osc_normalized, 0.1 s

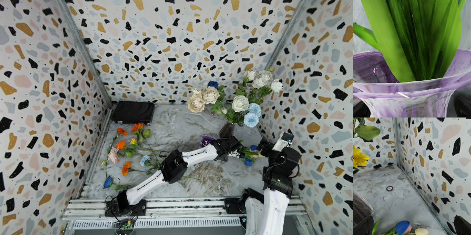R 224 -431 265, 85 -46 -25, -47 -88 1, 93. L 312 -266 49, 52 -40 -76, -73 26 -63, 92. Camera -130 61 881, 64 -2 -76, -2 -100 1

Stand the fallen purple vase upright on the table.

[0.000, 0.000, 0.000, 0.000, 0.000, 0.000, -1.00, 0.008, 0.004, -0.002, 0.003, 0.004, 0.005, -0.82]
